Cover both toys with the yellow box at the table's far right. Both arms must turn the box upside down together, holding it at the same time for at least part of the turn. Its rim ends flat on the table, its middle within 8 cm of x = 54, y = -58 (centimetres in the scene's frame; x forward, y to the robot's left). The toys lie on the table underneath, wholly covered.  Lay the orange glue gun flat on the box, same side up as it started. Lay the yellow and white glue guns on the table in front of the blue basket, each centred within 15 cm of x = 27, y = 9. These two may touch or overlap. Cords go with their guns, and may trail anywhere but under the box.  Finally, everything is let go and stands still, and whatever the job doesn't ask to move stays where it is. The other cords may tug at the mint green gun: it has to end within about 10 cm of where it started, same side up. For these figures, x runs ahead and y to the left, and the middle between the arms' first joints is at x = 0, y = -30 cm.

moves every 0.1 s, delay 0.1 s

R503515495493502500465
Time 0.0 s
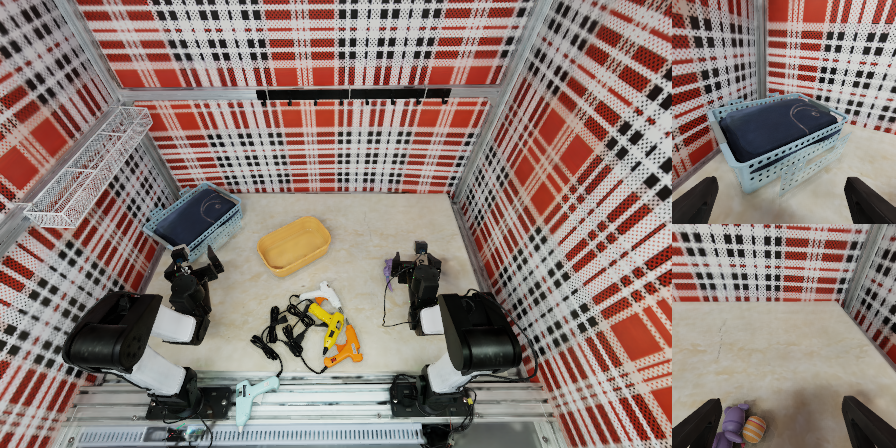C550 R560692385511526596599495490088 L393682380463504593593495537087

R505529490486504501465
R506531489485504501481
R503529487482506502500
R500524486480507502500
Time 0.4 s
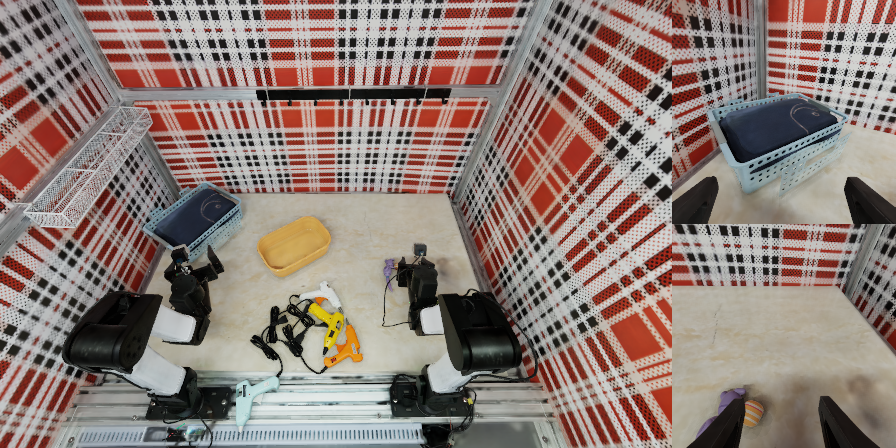C550 R561698383512535593599494489053 L393682380463504593593495537087

R494512488479508504500
R489501491480508504500
R487499490478508505500
R487503486475508505500
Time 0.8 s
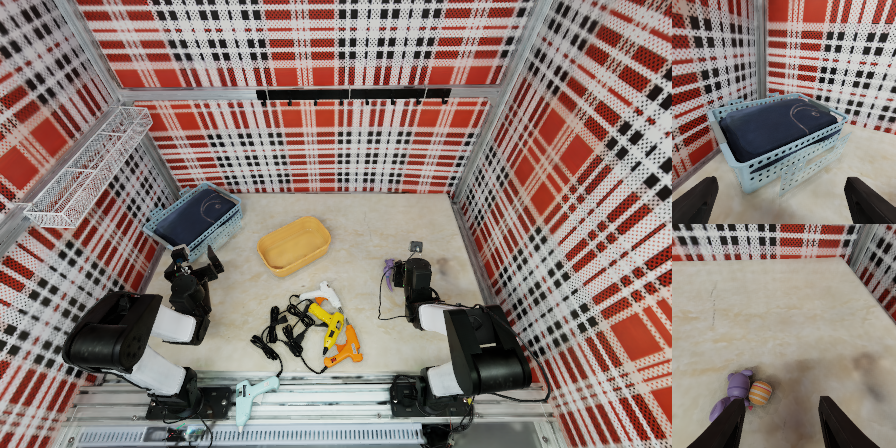C550 R557699382514549586599496486053 L393682380463504593593495537087

R488508483473509505500
R487508481472509505500
R487507480472509505500
R488508480472509505500
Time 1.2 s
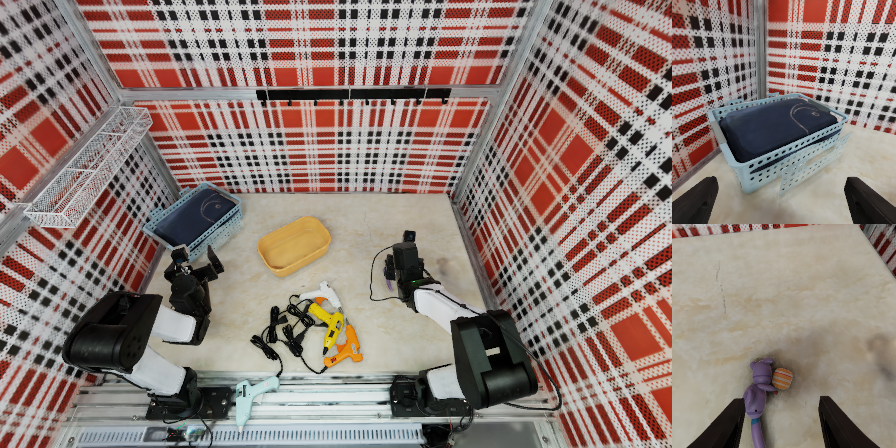C550 R550696381513566574598500482053 L393682380463504593593495537087

R488510478471509504500
R487511477470508504500
R485508478471507504500
R486506480473507504500
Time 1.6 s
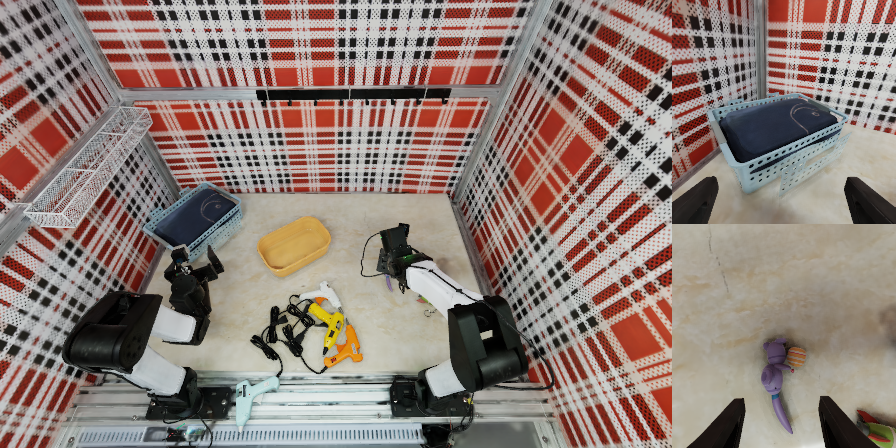C550 R545696380513582556597500476053 L393682380463504593593495537087

R491506480478505503500
R494505484484504502500
R496503488488503501500
R495500495492502500500
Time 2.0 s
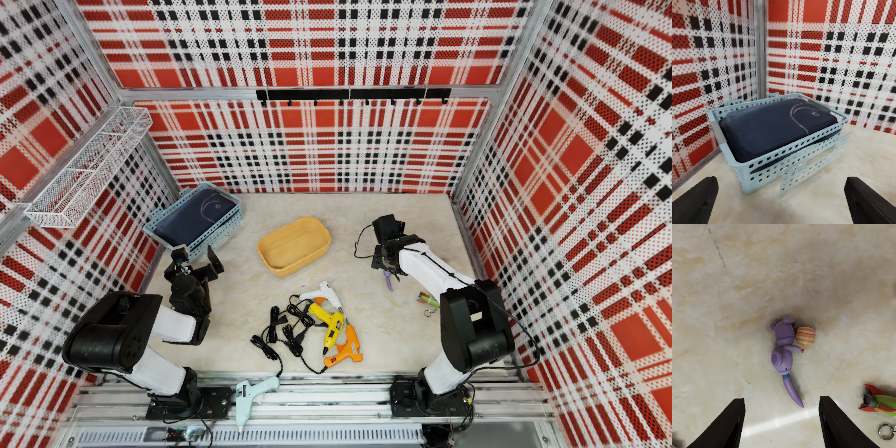C550 R542697378512590541596500472053 L393682380463504593593495537087

R494498499494501500500
R494498500495501500500
R495498500495501500500
R495498500495501500500
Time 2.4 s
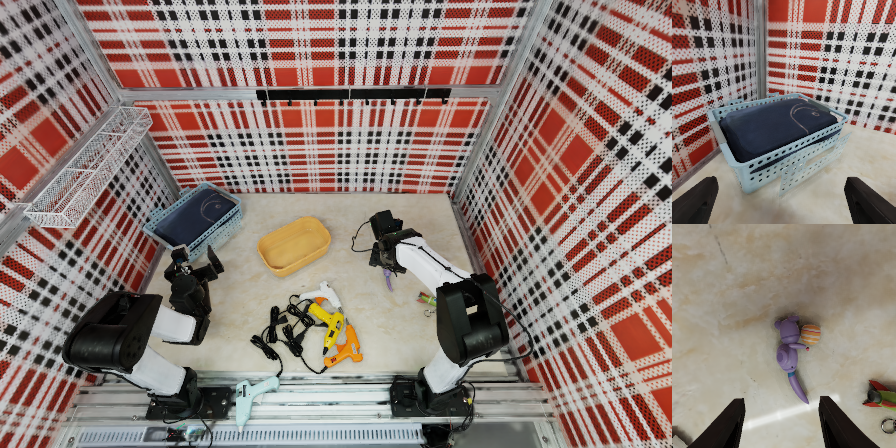C550 R540696380511592538596500471053 L393682380463504593593495537087

R497499498495501500500
R498499496496501499500
R499500495496500499500
R500500495497500499500
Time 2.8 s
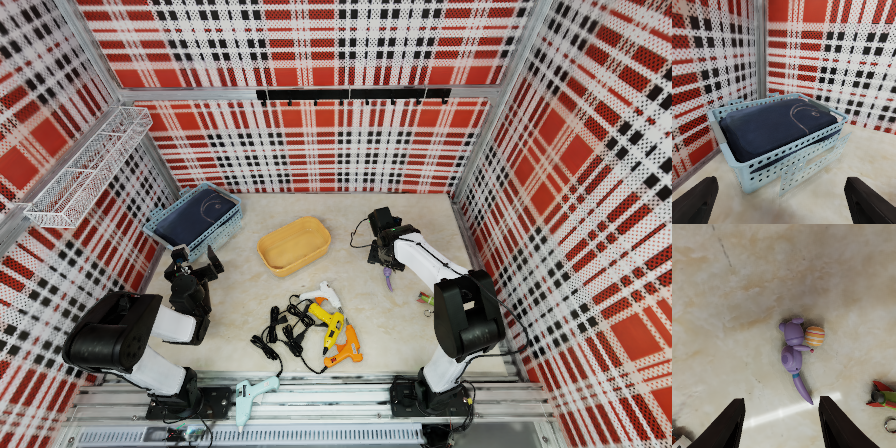C550 R539696381511592537595501470053 L393682380463504593593495537087

R500500496497500499500
R500500496497500499500
R500500496
R500500497
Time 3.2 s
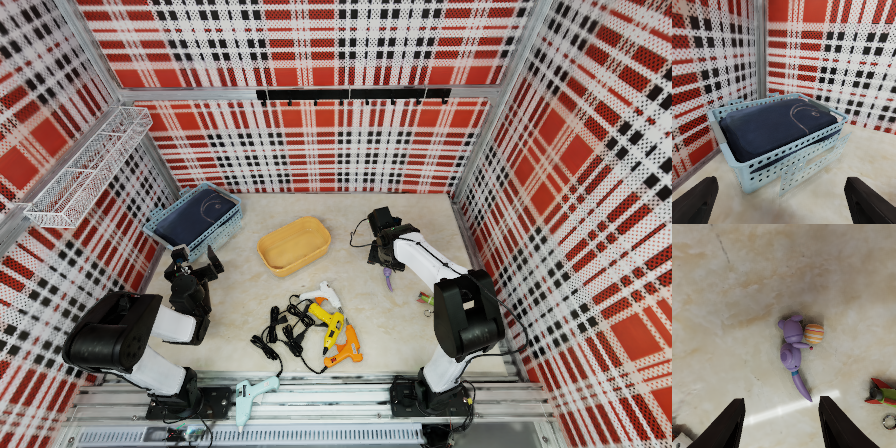C550 R539695380511593536595500470053 L393682380463504593593495537087

R500501498
hold
hold
hold
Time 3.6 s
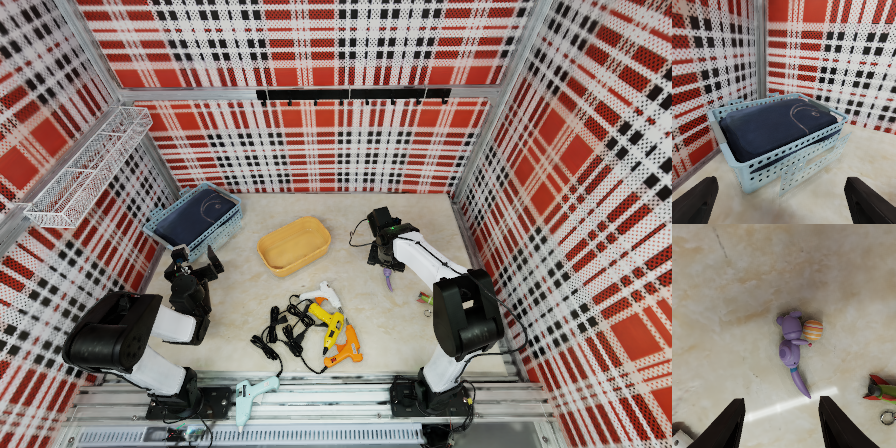C550 R539696379512593534595499470053 L393682380463504593593495537087

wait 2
R499502507503499501500
R498506514506499502500
R501517517506499502500
R505529516505499501500
R509539508501499500500
R511539504499500499500
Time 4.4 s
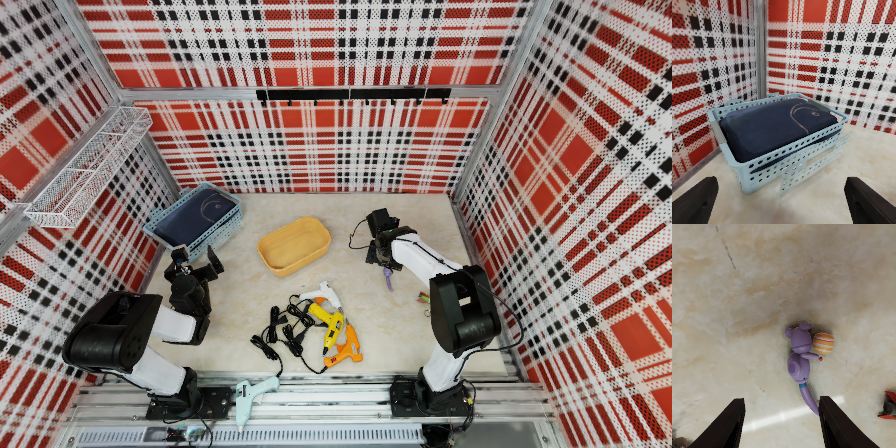C550 R538700383510592538596502471053 L393682380463504593593495537087

R509528504
R506523504
R505520502501499500500
R505520500
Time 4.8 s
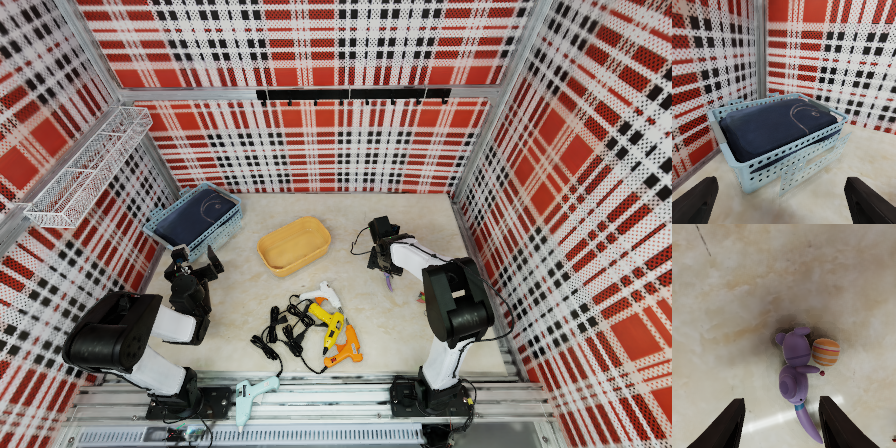C550 R540709384511592537595500470053 L393682380463504593593495537087

R505519499499499500500
R505517499
R505515498
R505515497498499500500
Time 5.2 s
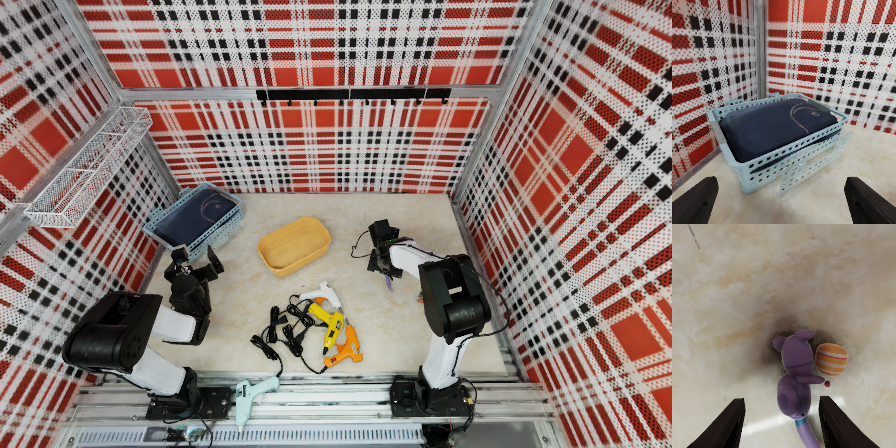C550 R541713384511592537595501470053 L393682380463504593593495537087

R505515497
R505513497
R505511497
R505511496499500499500
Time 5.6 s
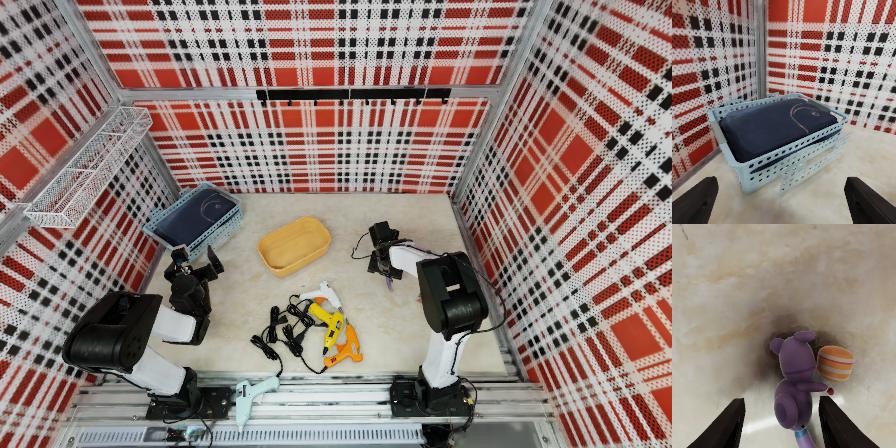C550 R541715384511593536595500470053 L393682380463504593593495537087

R505510495
R505510495
R505508495
R505507495
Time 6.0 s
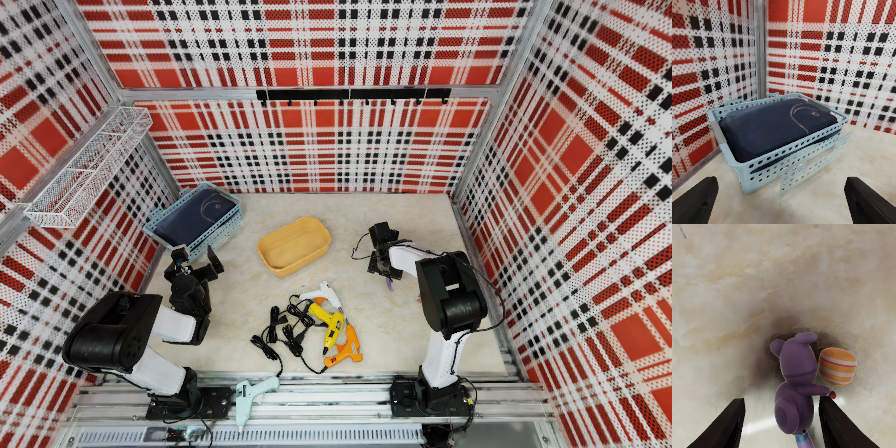C550 R541716385511593536595500470053 L393682380463504593593495537087

R505507495
R505507495
R505506496
R504504498
R502502500
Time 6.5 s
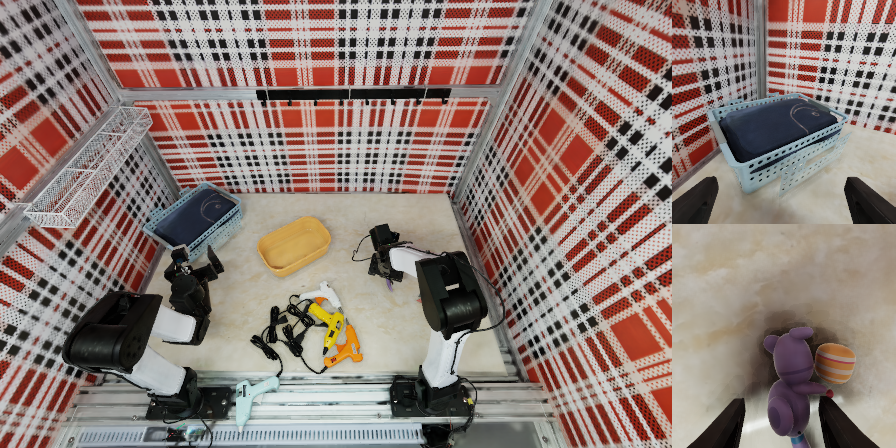C550 R542718383511593534595500470053 L393682380463504593593495537087

hold
hold
hold
hold
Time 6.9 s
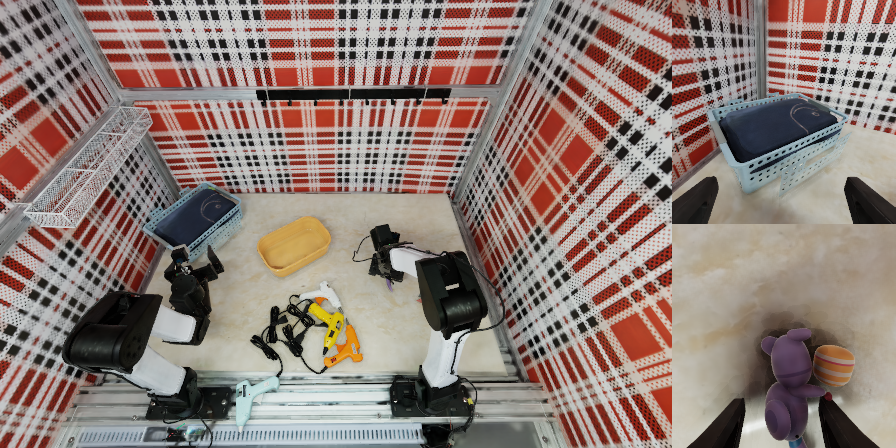C550 R542718383511593535595500470053 L393682380463504593593495537087

R501500499500500500460
R501500499500500500460
R500500499500500500465
R500500499499500500473
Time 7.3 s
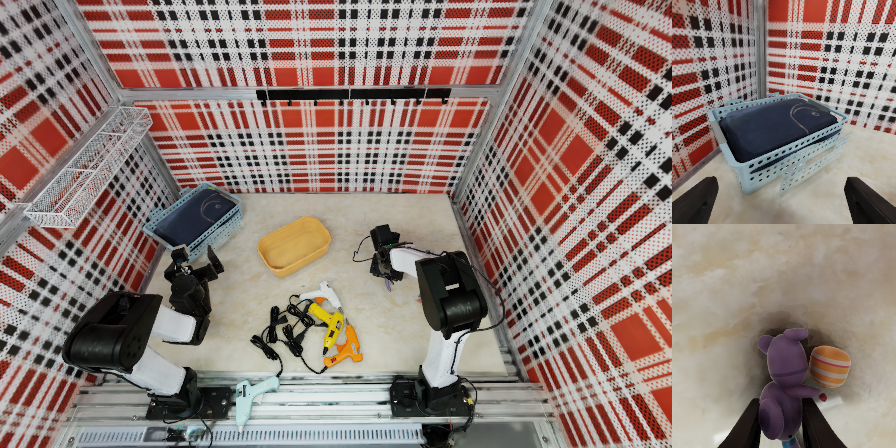C550 R542718383511593535595499470027 L393682380463504593593495537087

R500500499499500500473
R500499499499500500473
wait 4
R500495496497495500490
R500490491494491499490
R497478492494484499490
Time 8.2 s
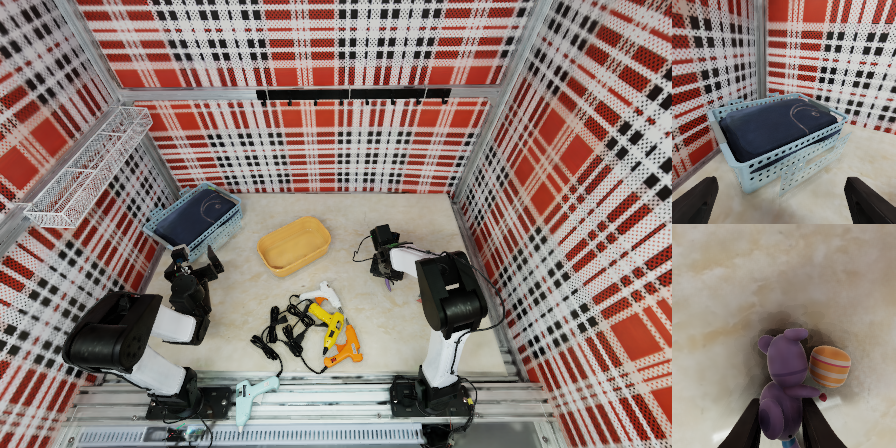C550 R542718383512593534596498472027 L393682380463504593593495537087

R495466495495478501490
R491455510500475503490
R488447525505473504490
R485455537507471504490
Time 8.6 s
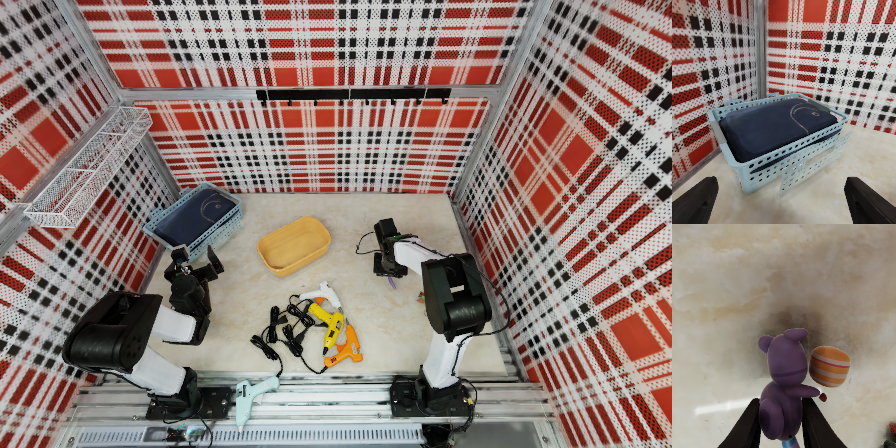C550 R542712382507596528599496490027 L393682380463504593593495537087

R484467540505470504490
R484484542502470503490
R484498542499470502490
R484504541500470502490
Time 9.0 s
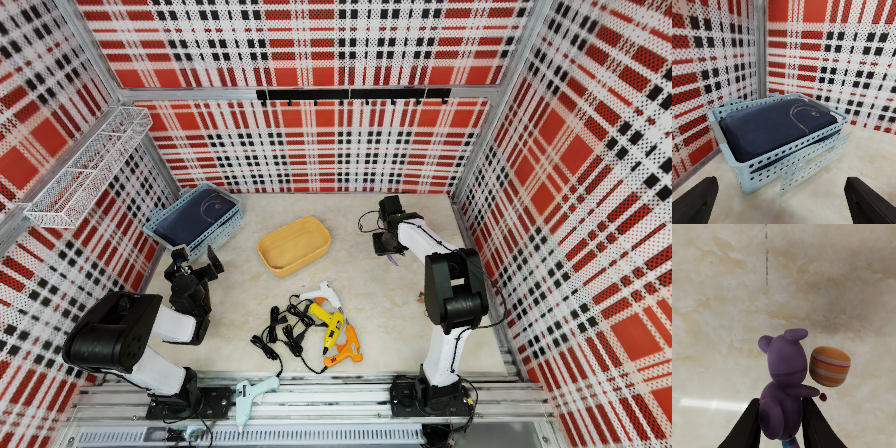C550 R539702397497594534599498515027 L393682380463504593593495537087

R483502541503471502490
R486498530505477503490
R488504525505479503490
R490511522505480503490
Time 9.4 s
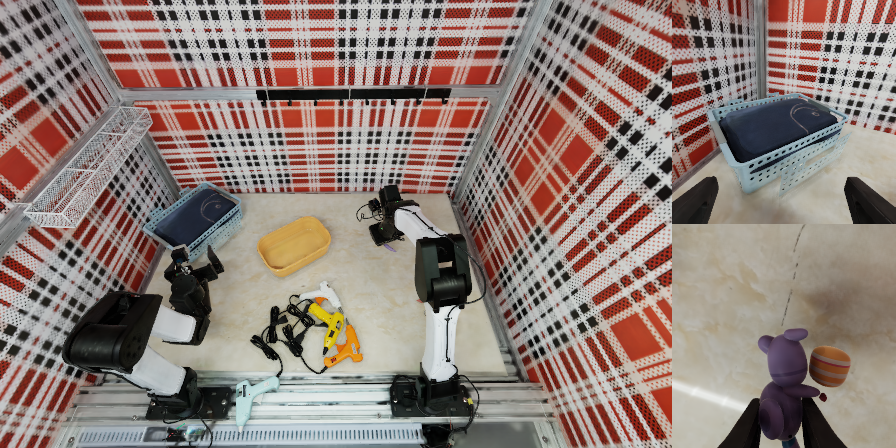C550 R537705408489594532592498539027 L393682380463504593593495537087

R491510520505485503490
R493513514504488503490
R494511510504491503490
R494509510504492504490
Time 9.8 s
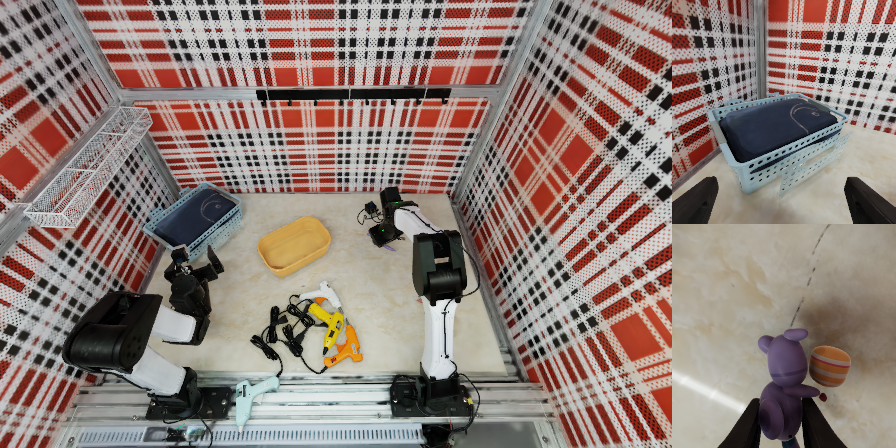C550 R537710410485594530586498550027 L393682380463504593593495537087

R495512508503494504490
R495513505502496503490
R494513503502497503490
R494509503502498503490
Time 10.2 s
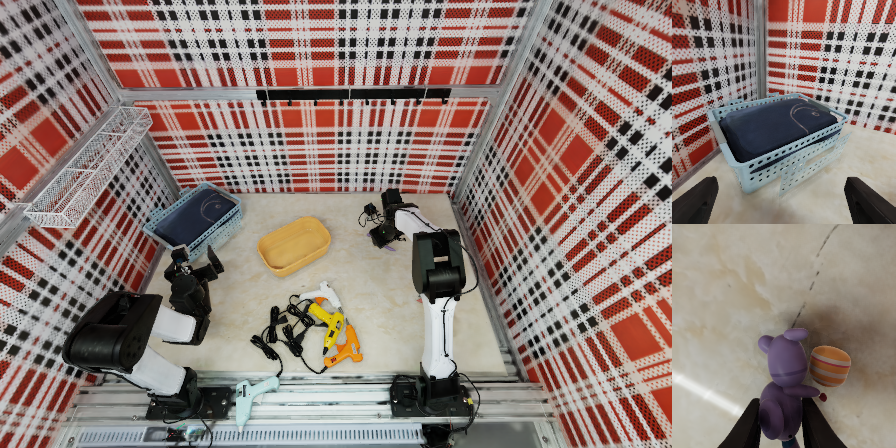C550 R537713411483594530584498554027 L393682380463504593593495537087

R494509503502498503490
R493509503501498503490
R494509502501498503490
R494510501501498503490
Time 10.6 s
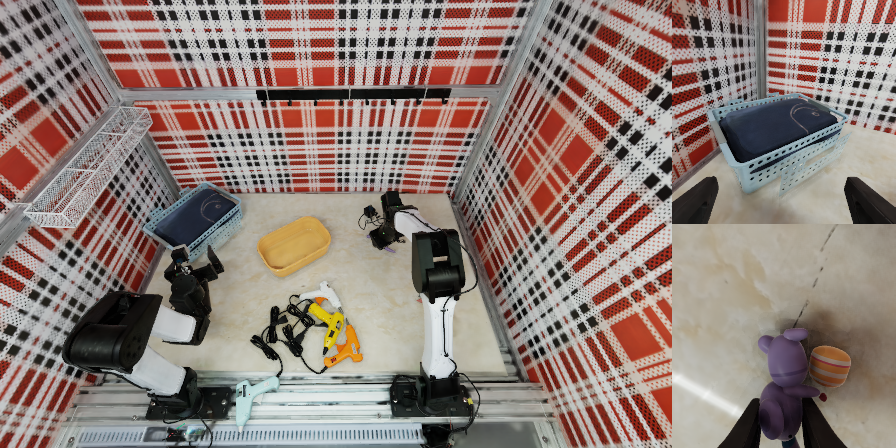C550 R537715411483594530584498554027 L393682380463504593593495537087

R494509501501498503490
R494507501501499503490
R493505502501499503490
R494503502501499504490
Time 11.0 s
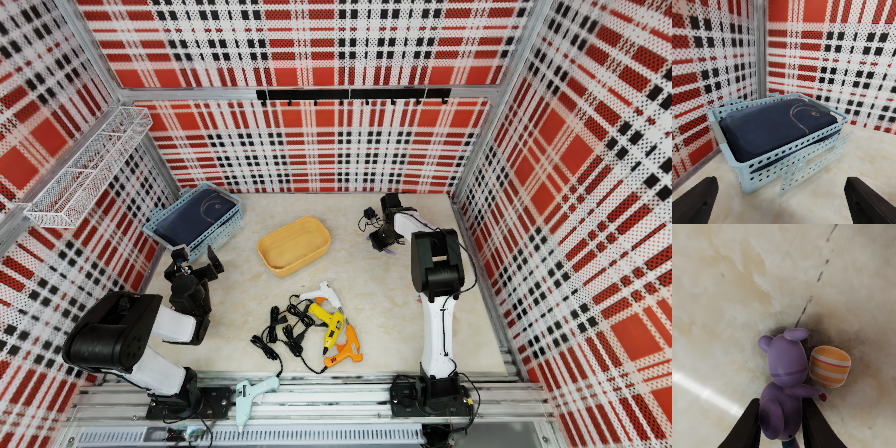C550 R537717411483594529584498555027 L393682380463504593593495537087

R494503502501499504490
R494503502501499503490
R494503502501499503490
R495503502501499503490
R496502501
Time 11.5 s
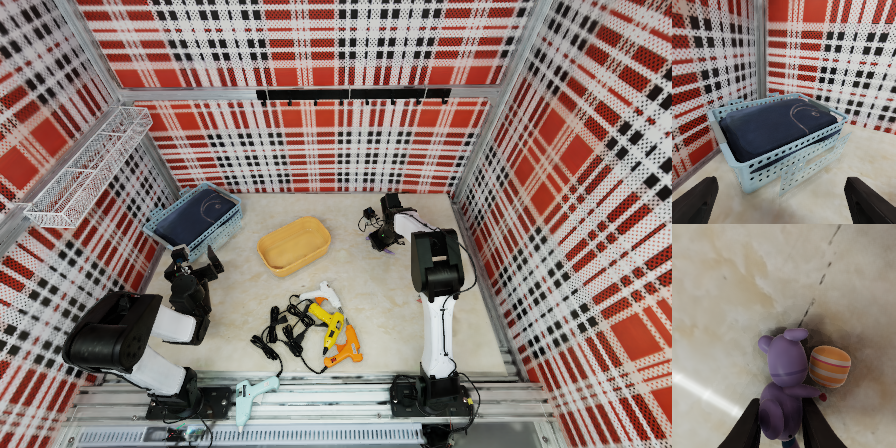C550 R536718411482594529584499555027 L393682380463504593593495537087

R497501501
hold
hold
hold
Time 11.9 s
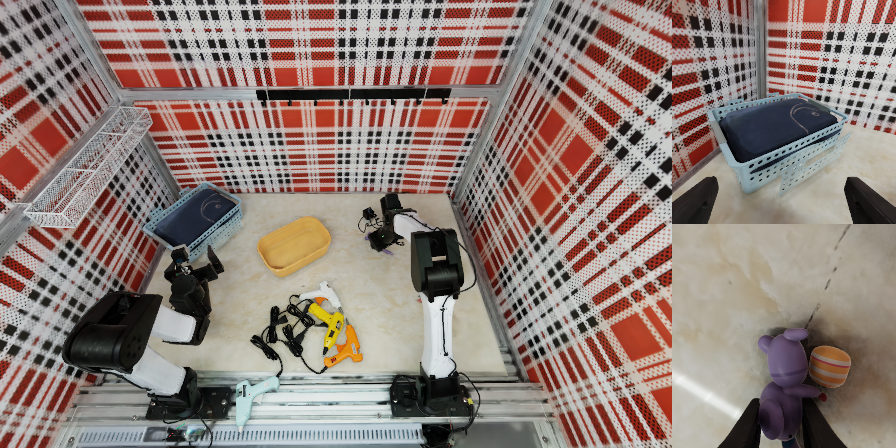C550 R535718411480593530583500555027 L393682380463504593593495537087

hold
R500500500500500500526 L498515498493499499460
R500500499500500499526 L496531496486497498460
R500500500500500500523 L496533495485497498474
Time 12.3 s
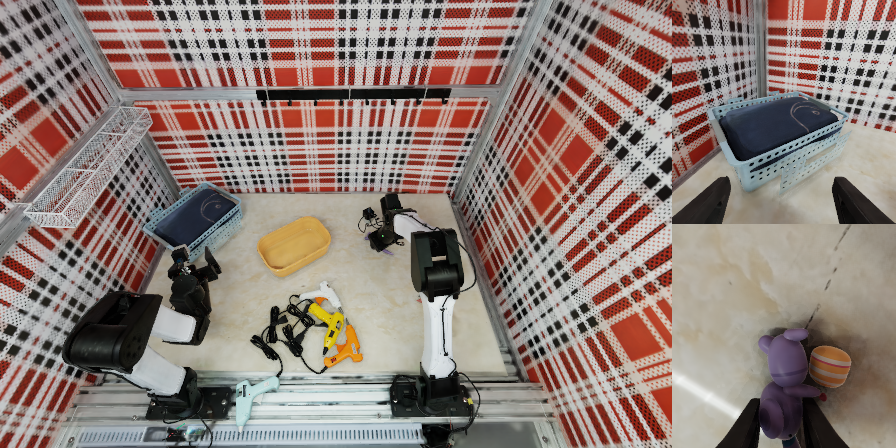C550 R535718412480593530583500555040 L393683380463506593593496537059

R501498496498500499500 L501532494482497496495
R503495493497500499500 L503529493480496494500
R504485487495500499500 L511516494481496491500
R505475483494500499500 L517505497482495489500
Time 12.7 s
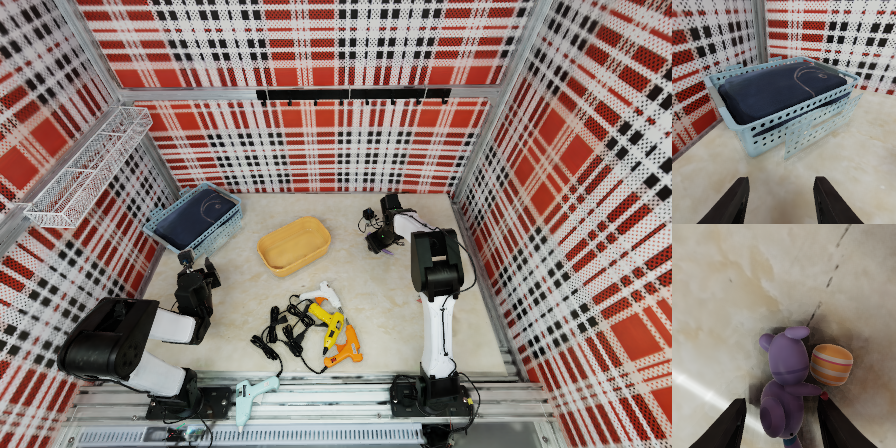C550 R535718411480594529583501555052 L394692378463524590593500538044

R507460483497498499500 L518503497481495488500
R509444486500496499500 L516507494479495489500
R508440492504495499500 L509513491480495491500
R513439490507492499500 L510513490480495492500
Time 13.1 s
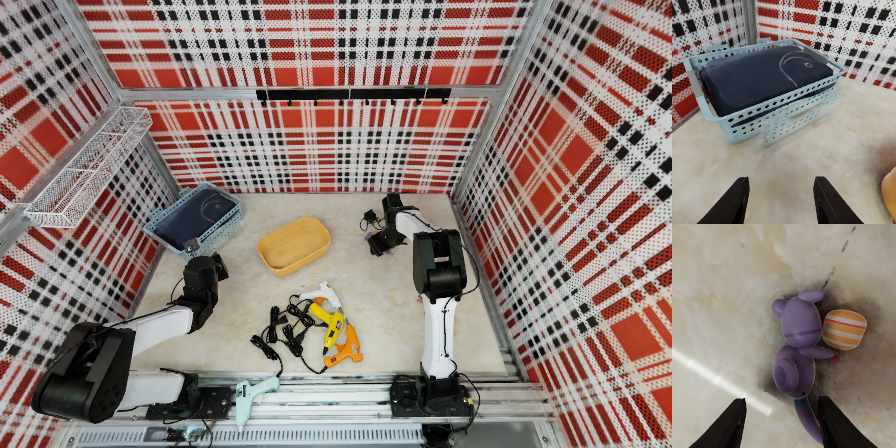C550 R537714405481596522583504556052 L402689380467539586592494538044

R518446483507490499500 L513509491481496491500
R517457481505490499500 L512503494485496492500
R520471472502490498500 L512501495486496492500
R521483465499490497500 L512504494485497492500
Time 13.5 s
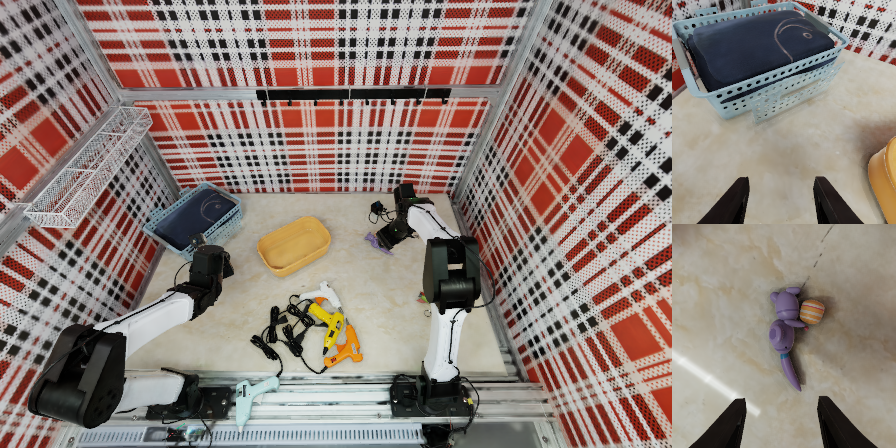C550 R543701403480594527579499562052 L406690379469555578591493541044

R523490457497489497500 L515505496484498491500
R517488468499491498500 L511505496487498493500
R518486470500491498500 L512506495487498493500
R518486468500490498500 L513506494486499493500
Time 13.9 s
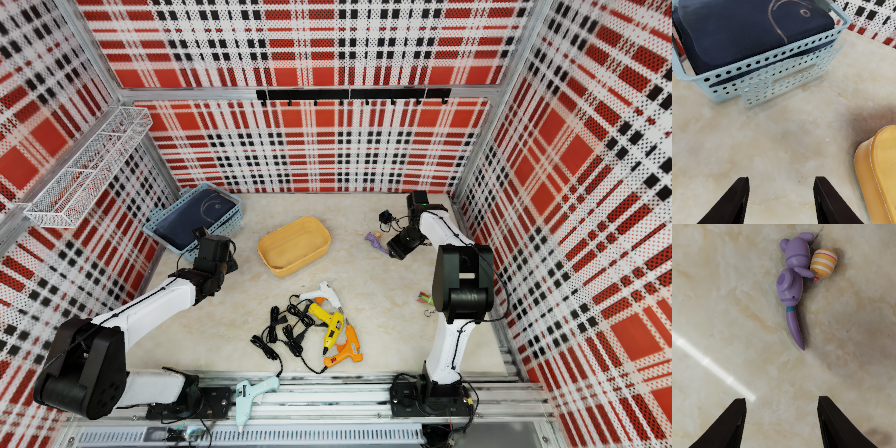C550 R550701392481596522574500567052 L410690379472566570589491544044

R522488460499489498500 L516503497485499492500
R517488469499491498500 L512501497488499494500
R517488469500491498500 L512502495487499493500
R517489467499490498500 L513504494486499493500
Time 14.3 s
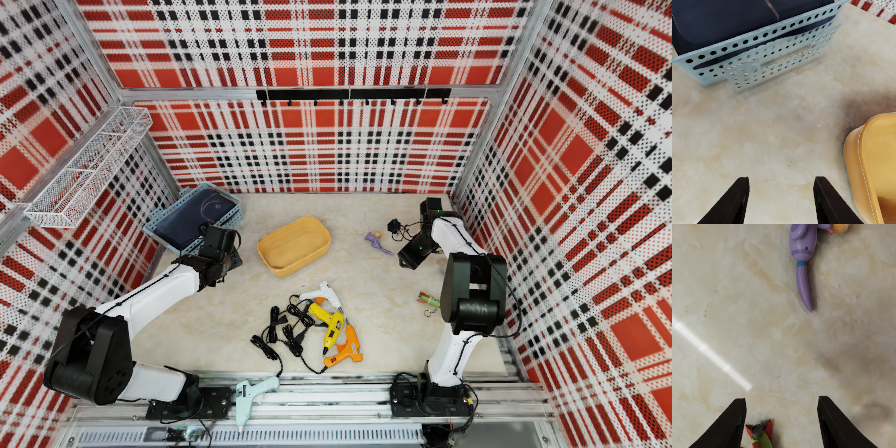C550 R557700383481596519569500572052 L414690380477575562589490545044

R521491458498490498500 L516503496484499492500
R525489457498490498500 L519502496483498491500
R525489457498491498500 L520503495481498490500
R520491461498491498500 L517504493482498491500
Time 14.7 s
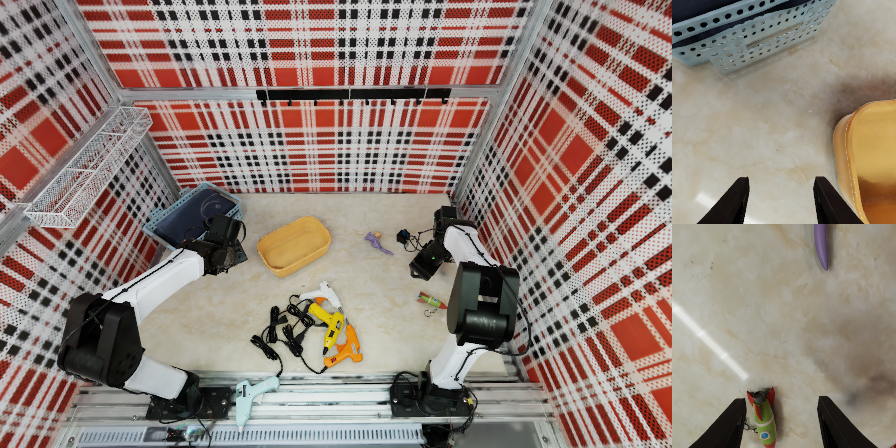C550 R564700373482597515564500577052 L419690381483584551588489547044

R518492462498492498500 L519505491480498491500
R518492463498492498500 L521505489477499490500
R517492467498494498500 L524503491475499488500
R515492471498496499500 L525504489473498488500
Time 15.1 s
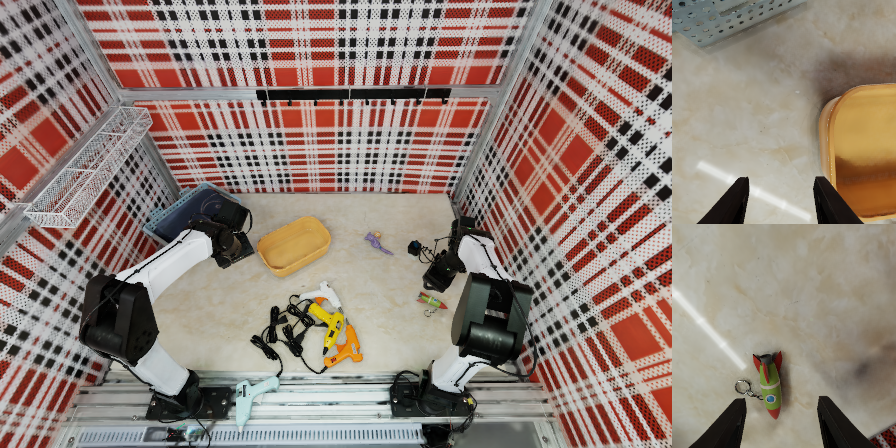C550 R572699363483598513561500579052 L426690383492593537586488549044

R507493479498497499500 L524504488472498488500
R502494485498497499500 L522505486473498489500
R498493489498497499500 L515504485478498492500
R498493490 L510503486484498495500
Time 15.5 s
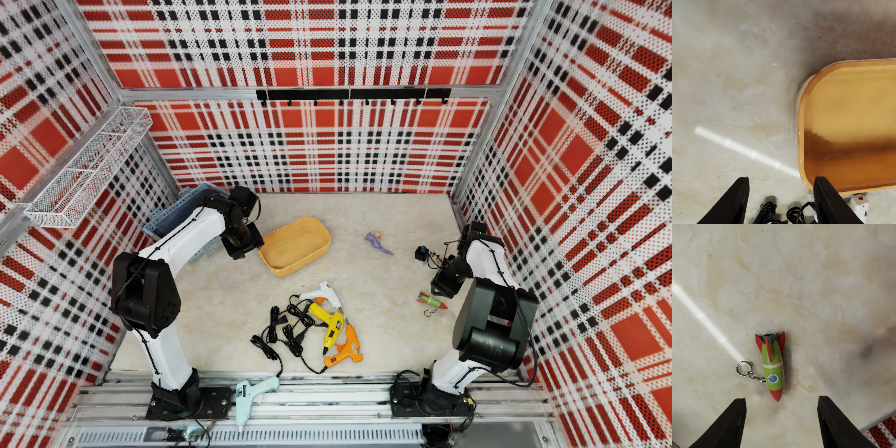C550 R575699360483598513560500580052 L434690385503598517585488552044

R498493490 L505501490488498497500
R498493490 L504500495492498498500
R499494492 L503501499493498498500
R499496494 L502502499494498499500
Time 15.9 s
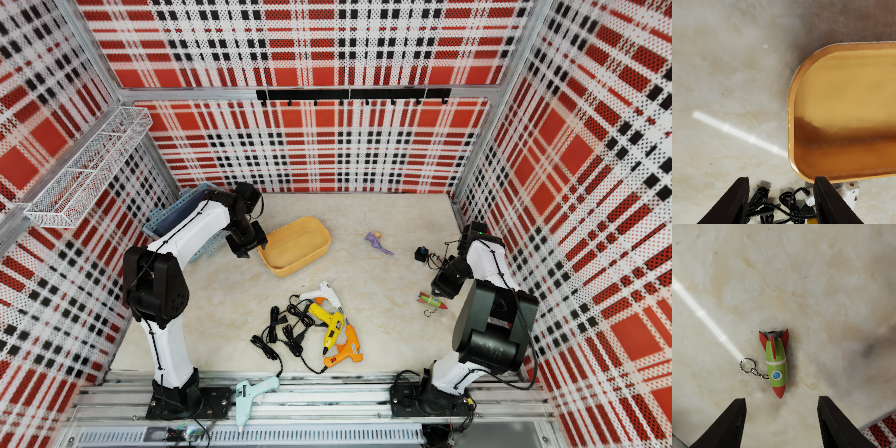C550 R575698358483598512559500581052 L437690385508599510584488553044

R500499496 L502502501494498499500
L501502501494498499500
L500501499495498500500
L498501496495498500500
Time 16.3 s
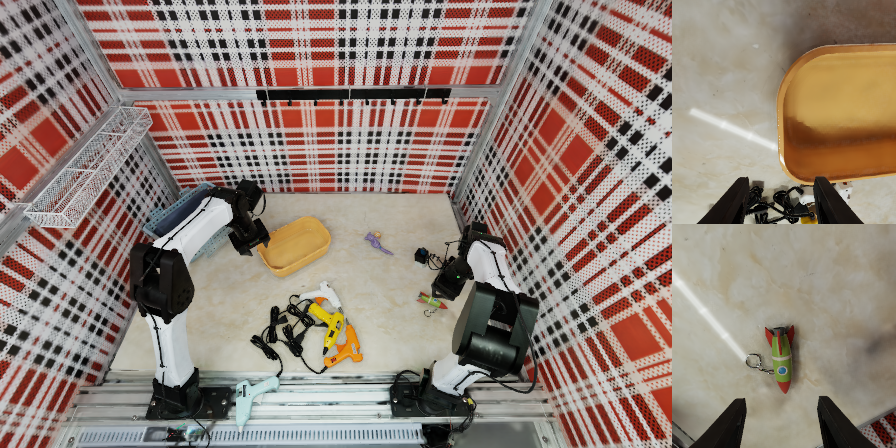C550 R575697357484598511558501581052 L439691387510599508584488553044

L496501494495498501500
L496501494496498501500
L496501495496498501500
L496502495496498501500
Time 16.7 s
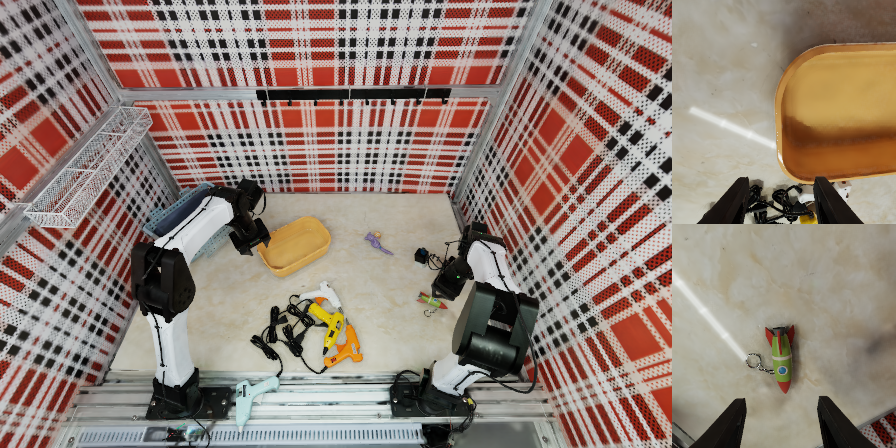C550 R575697357484598510558501581052 L439690387510599507584488553044

L496502496497499501500
L497501497
L498500498
hold
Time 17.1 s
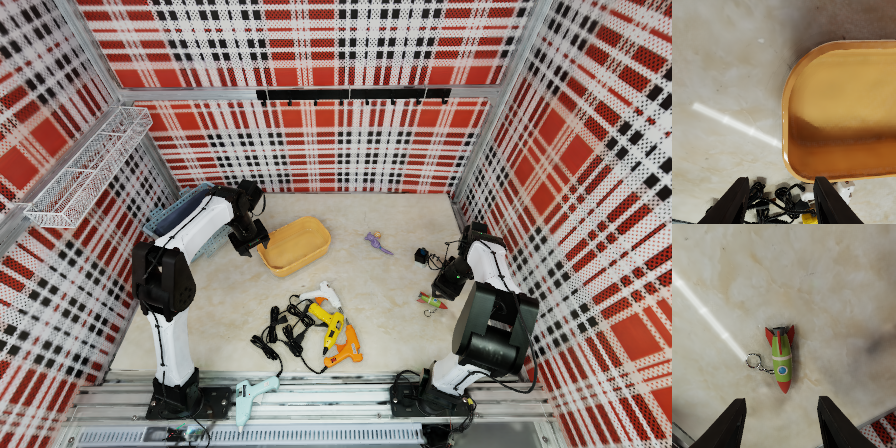C550 R575697357484598510558501581052 L438691386509599504583490554044

hold
hold
hold
R502505507503499499500 L502504507502500499500
R504509512506498498500 L503508514504499499500
